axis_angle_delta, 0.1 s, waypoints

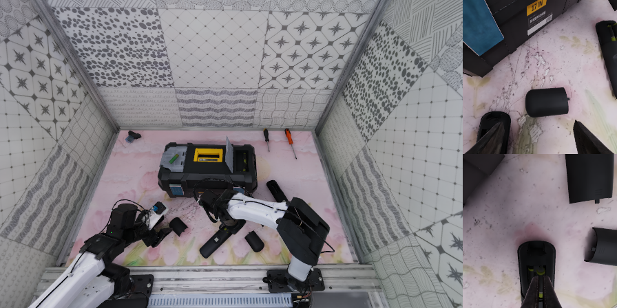R 202 -89 55, 15 -16 -98, -74 -67 0, 3. L 193 180 89, 47 -52 -71, -74 -67 0, 69. Camera -86 -51 896, 60 -4 -80, -3 -100 2

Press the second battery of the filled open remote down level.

right position: -0.7 -0.3 -2.8; rotation: 0.34 0.79 -0.51 0.4; gripper: 0.2
left position: 0.0 0.0 0.0; rotation: 0.49 0.61 0.63 0.3; gripper: 7.0
